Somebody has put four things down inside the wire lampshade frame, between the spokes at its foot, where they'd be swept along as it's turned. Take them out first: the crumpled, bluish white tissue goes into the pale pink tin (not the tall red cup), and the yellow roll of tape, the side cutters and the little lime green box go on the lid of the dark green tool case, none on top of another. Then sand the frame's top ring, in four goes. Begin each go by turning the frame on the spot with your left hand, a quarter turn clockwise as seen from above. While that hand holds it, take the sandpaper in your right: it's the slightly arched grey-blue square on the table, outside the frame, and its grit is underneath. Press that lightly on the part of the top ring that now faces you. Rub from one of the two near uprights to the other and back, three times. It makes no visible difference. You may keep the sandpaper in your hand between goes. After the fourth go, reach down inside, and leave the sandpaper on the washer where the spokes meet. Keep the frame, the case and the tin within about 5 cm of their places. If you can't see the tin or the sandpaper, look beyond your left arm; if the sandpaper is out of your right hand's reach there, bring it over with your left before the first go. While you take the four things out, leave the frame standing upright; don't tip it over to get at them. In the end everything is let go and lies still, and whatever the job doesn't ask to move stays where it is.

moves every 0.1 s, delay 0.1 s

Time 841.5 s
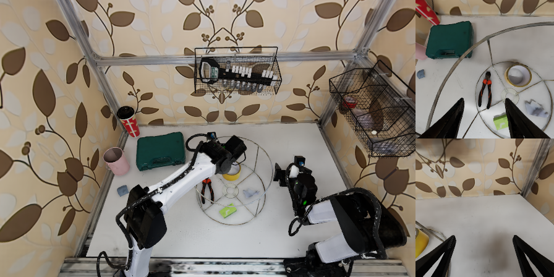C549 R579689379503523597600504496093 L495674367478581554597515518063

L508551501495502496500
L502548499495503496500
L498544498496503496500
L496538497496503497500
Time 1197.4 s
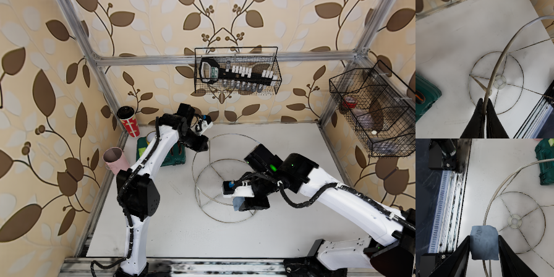C549 R519664324448585497488496599043 L492670387549585520573472438004

R529503504503484502490
R525503507503485505490
R521503508504487505490
R517503508504489505490
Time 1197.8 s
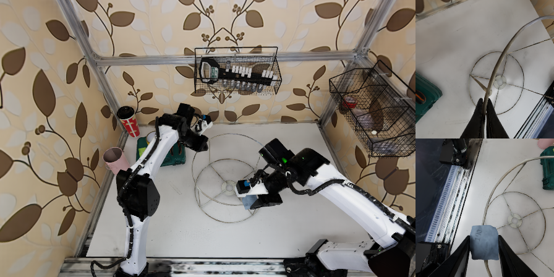C549 R528665326442581489476496597043 L491670387549585520573473438004

R513502509505491504490
R510502510505494502490
R508502512505495502490
R506502514505496501490
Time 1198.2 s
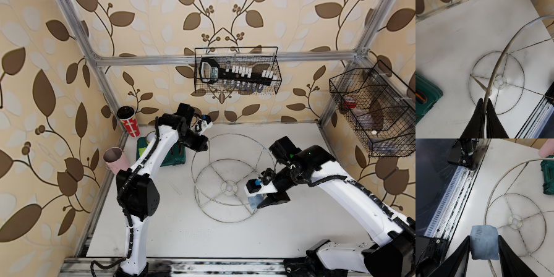C549 R532665326440578485470495595043 L491670387549585521573473437004

R506502516505497501490
R505502516506498500490
R505502516507500499490
R504502516507501497490
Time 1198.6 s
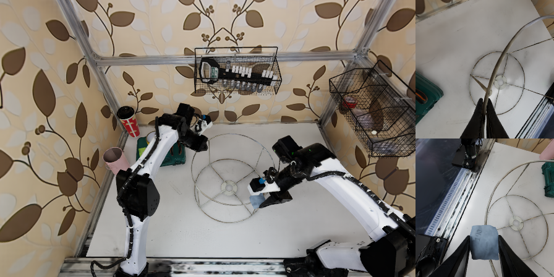C549 R534665326438576482468496595043 L491670387549585521573473437004

R502502516507501497490
R501502516507501497490
R501502516507501497490
R501502516507501497490
R501502516507501497490
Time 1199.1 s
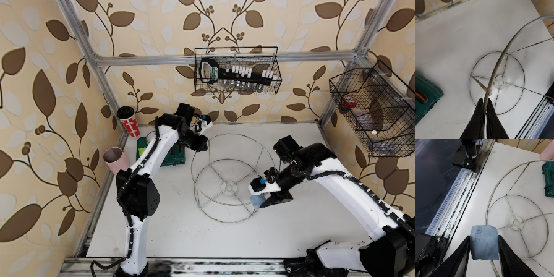C549 R534665326438576482468497595043 L491670387549585521573473437004

R501502515507501498490
R501501513506501498490 L502499500
R501502512506501499490 L503499499
R501502510505501499490 L503499498
